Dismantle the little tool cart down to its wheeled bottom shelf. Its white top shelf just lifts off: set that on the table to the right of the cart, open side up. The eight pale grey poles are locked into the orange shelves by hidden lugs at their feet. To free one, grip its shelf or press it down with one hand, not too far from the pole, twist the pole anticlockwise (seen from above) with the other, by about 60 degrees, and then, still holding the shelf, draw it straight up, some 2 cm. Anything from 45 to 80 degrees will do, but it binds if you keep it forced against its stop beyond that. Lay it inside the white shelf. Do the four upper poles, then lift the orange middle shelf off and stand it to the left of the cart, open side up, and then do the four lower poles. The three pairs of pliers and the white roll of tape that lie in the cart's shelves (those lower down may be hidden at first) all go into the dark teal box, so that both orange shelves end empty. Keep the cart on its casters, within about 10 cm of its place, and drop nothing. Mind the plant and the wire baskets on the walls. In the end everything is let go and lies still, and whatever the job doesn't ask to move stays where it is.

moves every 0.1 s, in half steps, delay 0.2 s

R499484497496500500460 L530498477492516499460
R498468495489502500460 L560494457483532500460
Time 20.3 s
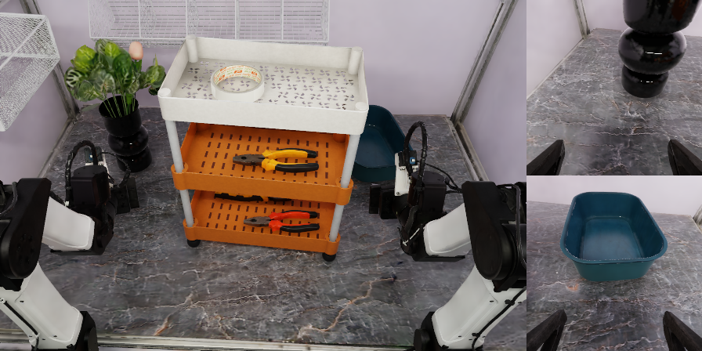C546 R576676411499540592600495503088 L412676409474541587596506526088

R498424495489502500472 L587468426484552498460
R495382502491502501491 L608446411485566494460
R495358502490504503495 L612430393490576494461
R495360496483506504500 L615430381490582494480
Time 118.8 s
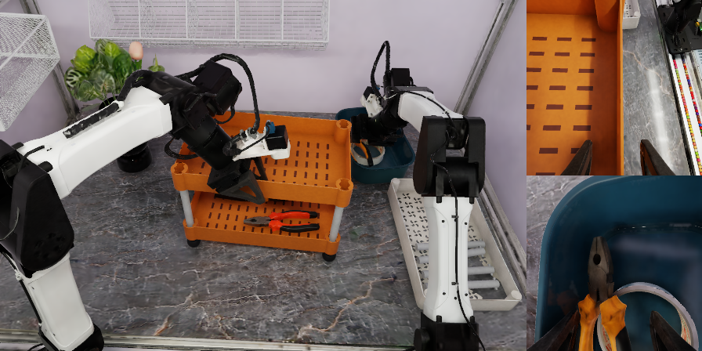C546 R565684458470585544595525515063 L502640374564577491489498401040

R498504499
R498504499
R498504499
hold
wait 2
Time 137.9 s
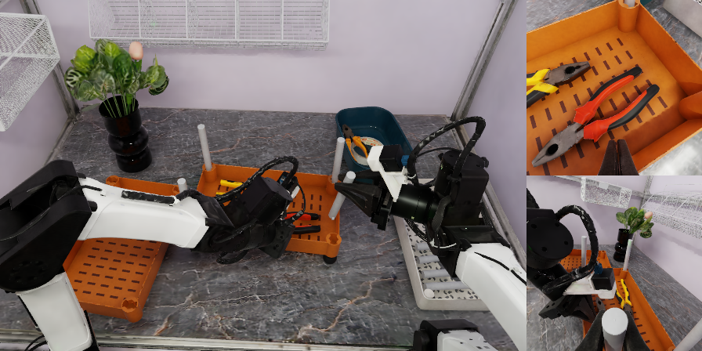C546 R534635373410510542541487590014 L511673378541570558581501442000

R502504501 L488518491495500507500
L488518491495500507500
L488518491495500507500
L488518491495500507500
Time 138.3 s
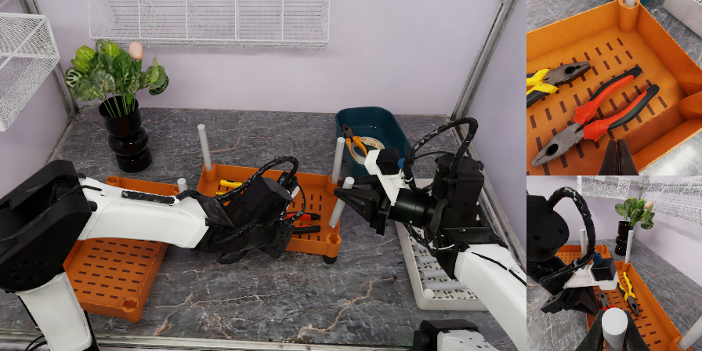C546 R534637373411512543542490590014 L511673378541570558581501442000

L487518490495500507500
L487518490495500507500
R511500521496510488490 L489478489493498502500
R523500541492522477490 L491440490491498496500
R539500566490526460490 L490404492480494486500
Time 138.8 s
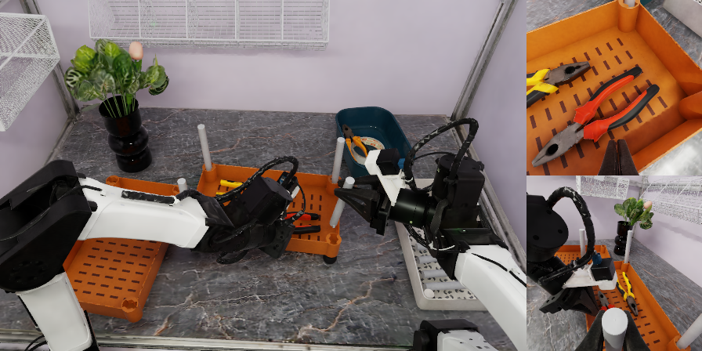C546 R535637374411513544543490590014 L511673378541570558581501442000

R551502580489528446490 L495366496471490469500
R565526577483518433490 L495334528469482447500
R576554564475508426490 L496304567472474427500
R587570542473496421490 L486294608481472411500
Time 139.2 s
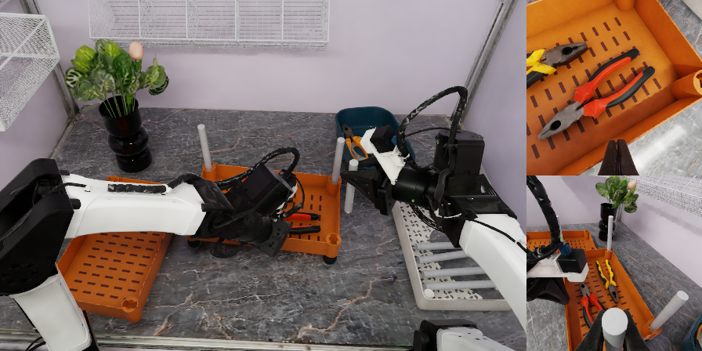C546 R540635386423533554552484584014 L508668373538582543582491443000

R590576522473486421490 L480296629489474406500
R593574504472478423490 L461324629492476405500
R595572494472472423490 L446342623496480406500
R598570486471470425490 L435364606499484408500
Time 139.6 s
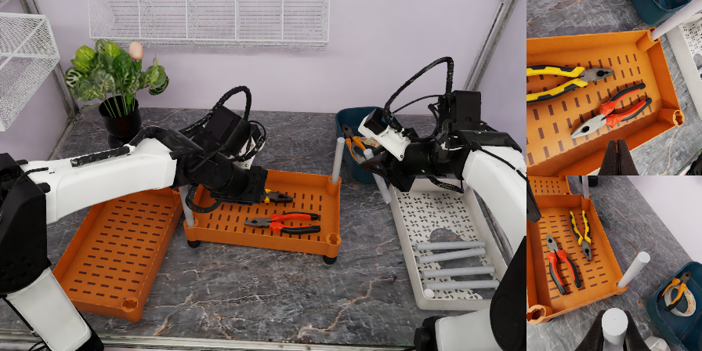C546 R554644395442566548545477586014 L498654390554576536584456467000

R597570482471470425490 L430378593504486412500
R598574474471470426490 L430414569504488418500
R600576470468470428490 L431436557504490424500
R599578476470474428490 L443462549503490432500
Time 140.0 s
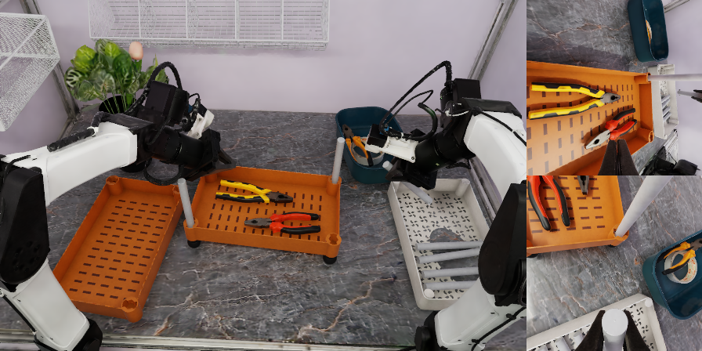C546 R569654396466588533525475594014 L482652403572560534566425492000

R598576484472478429490 L451478548504492439500
R589574487472482433490 L468486550507492449500
R580578486470484439490 L476490555511492455500
R561586485470488450490 L488478558521494463500
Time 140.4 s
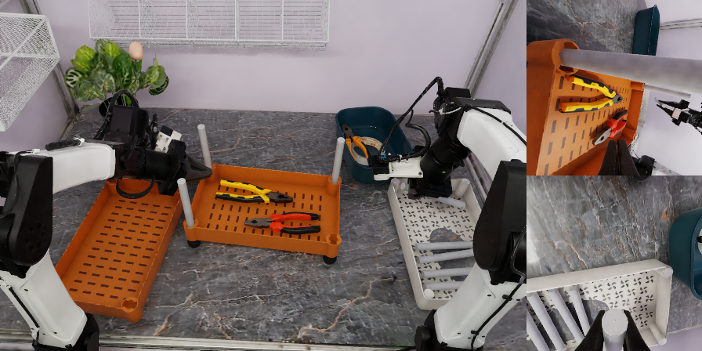C546 R583666394496598519508482598014 L471664404583547531544412517000

R547590488470490456490 L495470558525494469500
R526588493479492472490 L497462557533494481500
R511584498484494485490 L495468552538494491500
R503572493489496496490 L491476546533492498500
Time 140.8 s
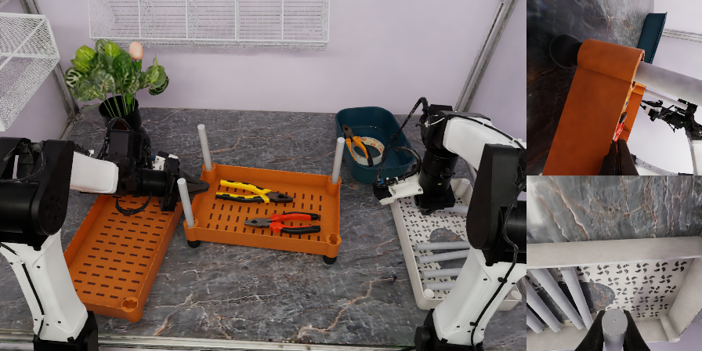C546 R590681393517598505502494600014 L471672406589536529530408525000

R497560490490496498490 L489482541527492502500
R496546488489496500490 L486482537522490504500
R495536485489496500490 L486482535519488505500
R496524488489496500490 L484482535519488505500
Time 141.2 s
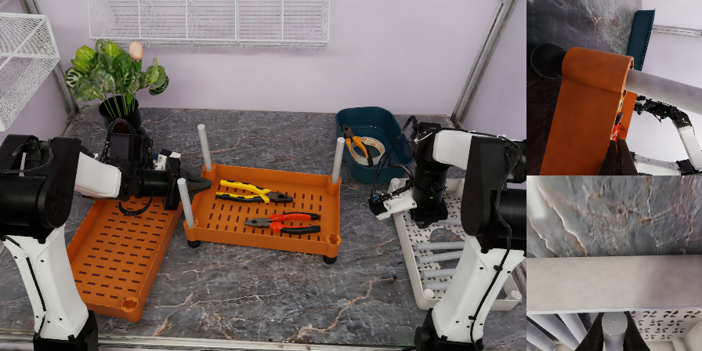C546 R591688392518598503502496600014 L472672407590533529527406521000

R495518485489496500490 L484482535519488505500
R495516485489496500514 L484482535519488505500
R495516485489496500511 L484482535519488505500
R496516483489496500509 L484482535518488505500
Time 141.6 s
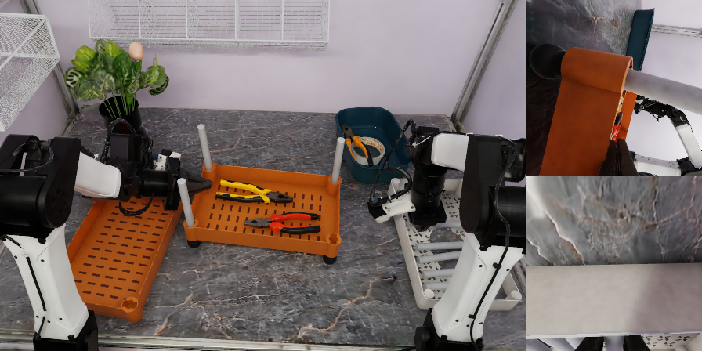C546 R591690392518598504502496600015 L472672407590532529527406520000

R496516483489496500500 L487482529516490504500
R496514483489496500500 L491482522513494501500
R495508485491496501500 L497482514511498500500
R496504488494498500500 L502482507507500498500
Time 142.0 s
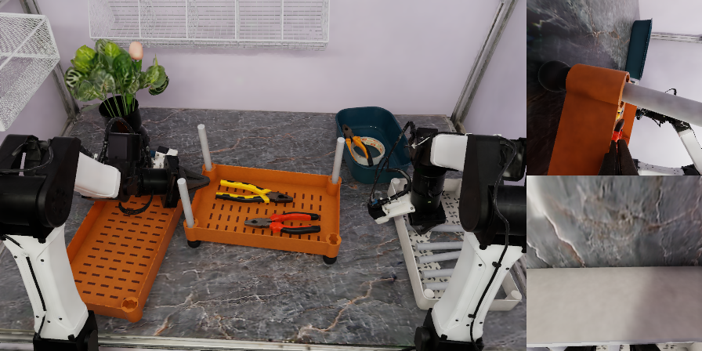C546 R591691392518598502501498600025 L470672410587534535529406517000

R497500490 L503484503505502498500
R500500494 L504484501505504498500
R500500496 L504484500505504498500
L504484500505504498500
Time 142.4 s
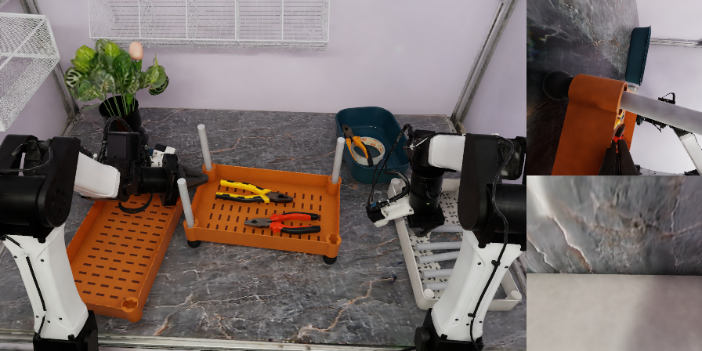C546 R590691391518598500500500600025 L469672411586534537530406517000

L504486500505504498500
L504486500505504498500
L504486500505504498500
L504486500505504498500
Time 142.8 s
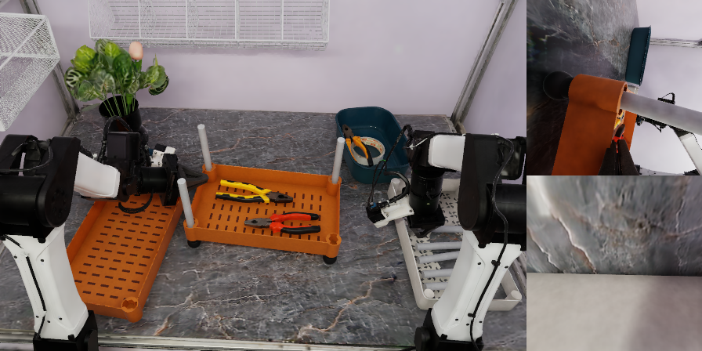C546 R590691390518598500500501600025 L469672411586534537530406517000

L504488501
L501488503
L501490503
L501494503
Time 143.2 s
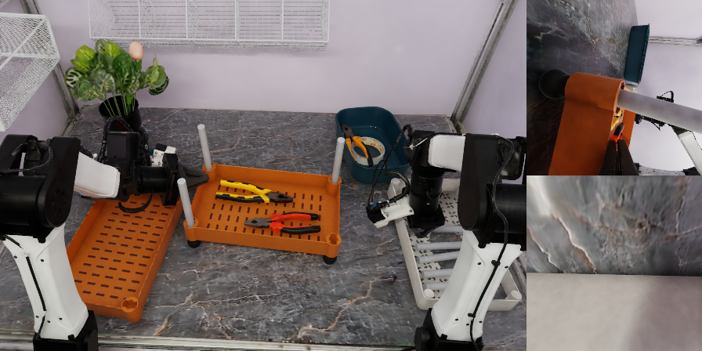C546 R590691390518598499500501600025 L469671411587533536529406516000

hold
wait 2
R497464497501502503500 L501500503
R494430493500504504500 L502502505504500500500
R482396495512506509500 L501512503
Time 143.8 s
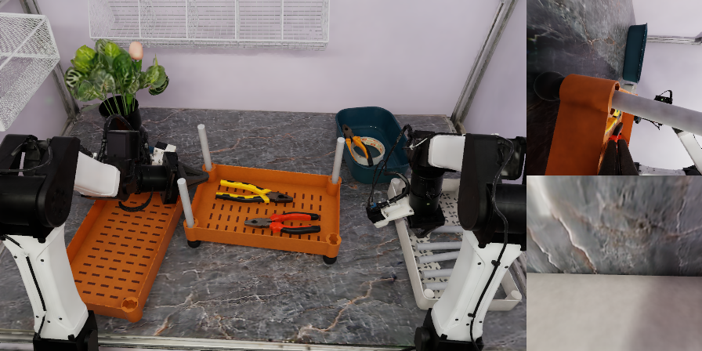C546 R590691390518598499500501600025 L470671411587532536529405515000

R471372504527510513500 L502522501500500500500
R437370512546514526535 L500532496493498502500
R408378520556514539535 L499544491486498503500
R374394526556516554518 L498546489484498502500
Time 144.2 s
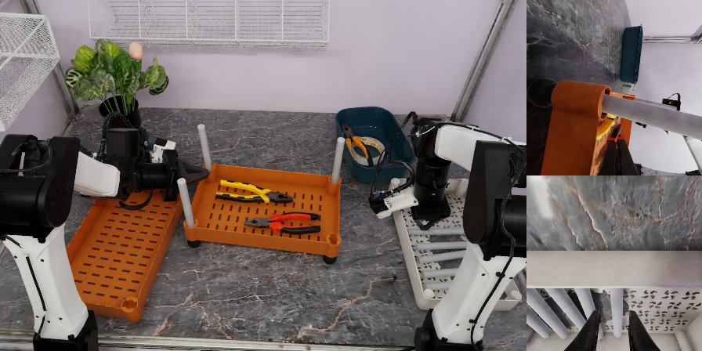C546 R587677389515599506503494600041 L470669413587530538529405510000

R353408525552516565500 L498544489484498502500
R338422531546518576500 L498542489486498503500
R332424540544520581500 L498540489486498503500
R328430551540524584500 L498540489486498503500
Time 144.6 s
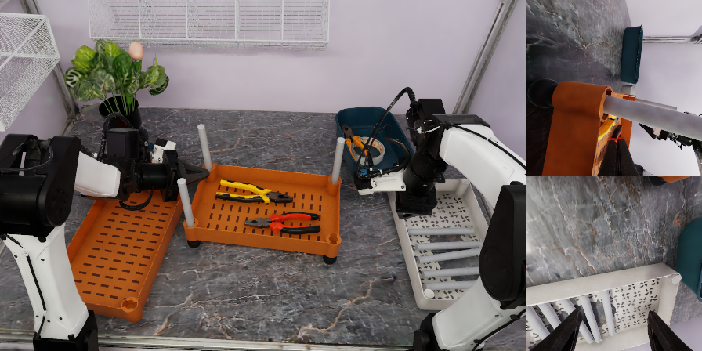C546 R567664389492595529512472595059 L470670413587531538529405511000

R325430559537526587500 L498540489484498502500
R327428570537530587500 L500538489487498501500
R332422579539534588500 L499528491489498502500
R333410583541536589500 L498518493493498502500
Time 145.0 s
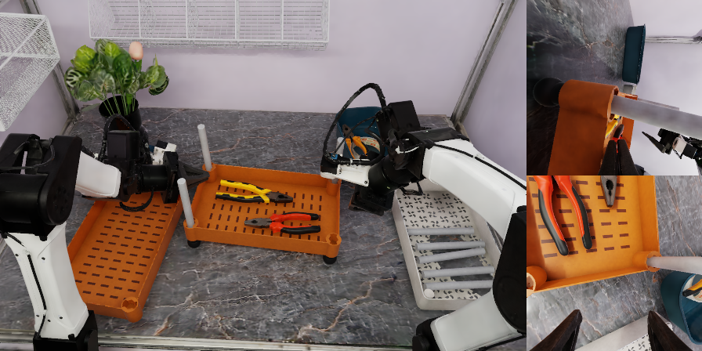C546 R542661392465584541531469590059 L470672412587532537529405513000

R330402584541534593500 L498518493493498502500
R334398586541532593500 L498518493493498502500
R338394585542532596500 L498518495491498501500
R345386586543530594500 L498518495491498501500
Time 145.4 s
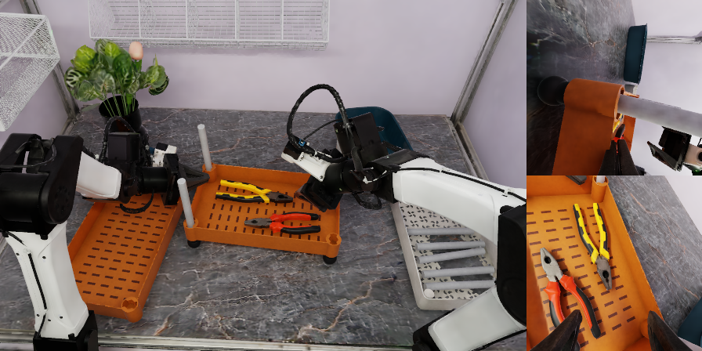C546 R516658398445564554552475582059 L470672412587532537529405512000

R350378583545528595500 L500518496491498501500
R362380579544522592500 L500516494491498501500
R372376577544518590500 L500516494491498501500
R389374575543512583500 L498516495491498501500
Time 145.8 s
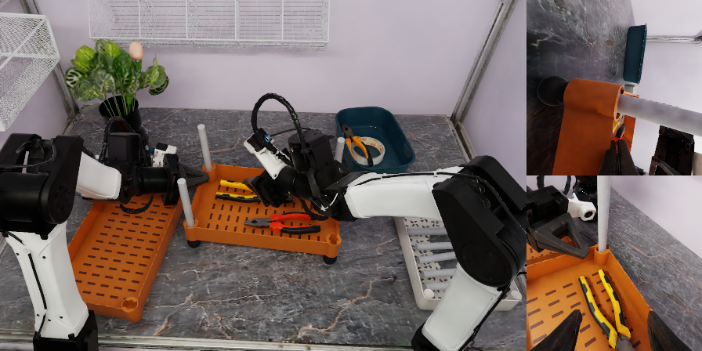C546 R489660407435537566567488573059 L470672412587531537529405512000

R406378566539504577500 L497514497491498501500
R429398561531502559500 L498514495493498502500
R445418558524500544500 L500514496493498502500
R456428552518500531500 L500514496491498501500
